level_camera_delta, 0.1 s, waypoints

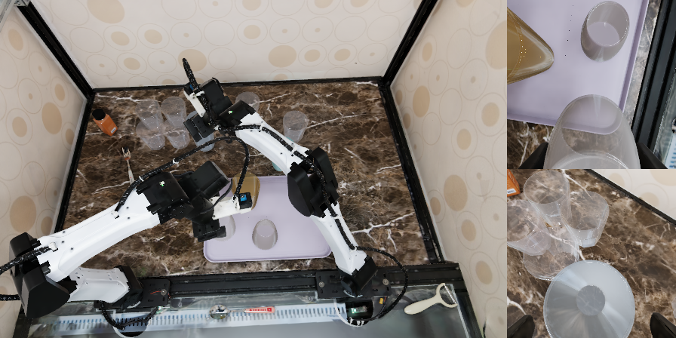R -168 778 572, -48 71 51, 73 0 68, 93. L -97 766 243, 31 95 5, 20 -1 -98, 66. Camera 942, -1 89 46, 100 1 0

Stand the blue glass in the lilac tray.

R489532508500501500501 L506549504502500497459
